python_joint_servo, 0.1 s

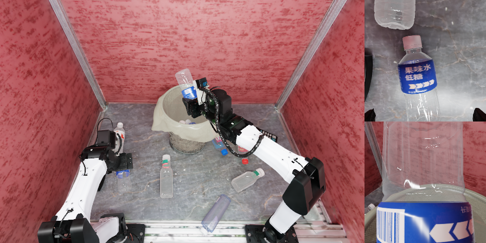R joints 38 99 90 -3 5 3, 440 19 354, 82 52 -22, 53 -85 -2, 58. L joints 6 66 51 -55 0 -6, 245 330 130, 32 4 -95, 19 -98 2, 89. Camera -112 55 880, 63 0 -78, 1 -100 0
right.servo_j([0.666, 1.722, 1.567, -0.061, 0.080, 0.055])
right.gripper.move(0.058)
left.servo_j([0.101, 1.160, 0.888, -0.961, -0.007, -0.101])
left.gripper.move(0.089)

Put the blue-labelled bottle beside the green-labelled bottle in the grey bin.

right.servo_j([0.633, 1.745, 1.534, 0.090, 0.015, 0.045])
right.gripper.move(0.018)
left.servo_j([0.117, 1.160, 0.848, -0.977, -0.012, -0.094])
left.gripper.move(0.090)
